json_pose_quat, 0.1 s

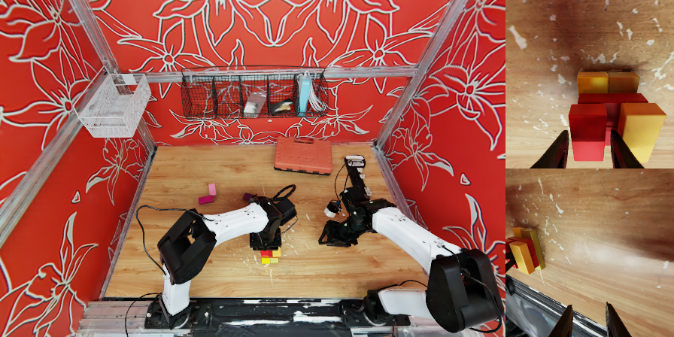R 201 -181 84, -1 46 -89, -1 -89 -46, 33. L 199 27 51, -2 1 -100, 0 -100 -1, 38. Camera -107 53 869, 63 1 -78, -1 -100 -2
{"right": {"position": [0.201, -0.181, 0.084], "rotation": [0.238, -0.971, 0.004, 0.009], "gripper": 0.033}, "left": {"position": [0.199, 0.027, 0.051], "rotation": [0.004, -1.000, -0.001, 0.009], "gripper": 0.038}}

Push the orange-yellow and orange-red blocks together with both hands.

{"right": {"position": [0.201, -0.161, 0.082], "rotation": [0.197, -0.980, -0.012, -0.030], "gripper": 0.032}, "left": {"position": [0.200, 0.027, 0.072], "rotation": [-0.010, -1.000, 0.002, -0.005], "gripper": 0.043}}
